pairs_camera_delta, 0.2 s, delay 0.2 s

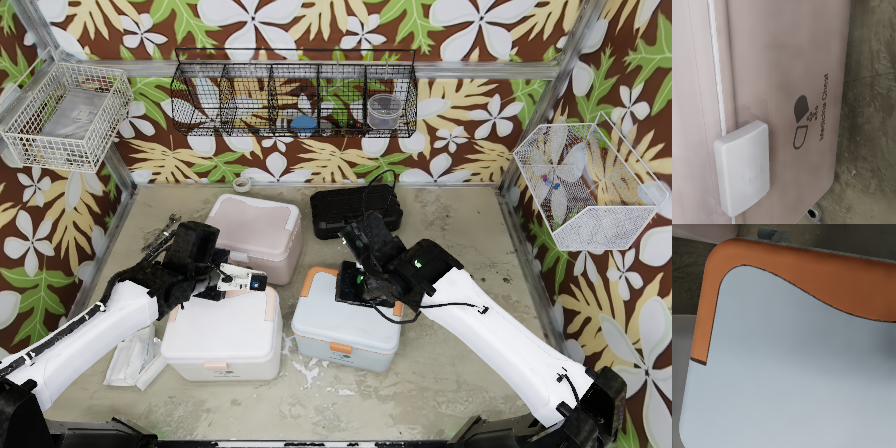R 25 124 730, -33 27 90, 94 21 28, 0. L -235 94 844, 14 -1 99, -17 99 3, 0. Camera 876, 0 -63 -78

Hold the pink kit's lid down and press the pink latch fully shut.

R: position x=-76 y=-67 z=+43 rotation rx=+10.1 ry=-19.5 rz=-15.8 | L: position x=+4 y=-10 z=+14 rotation rx=-13.9 ry=+3.3 rz=+1.5
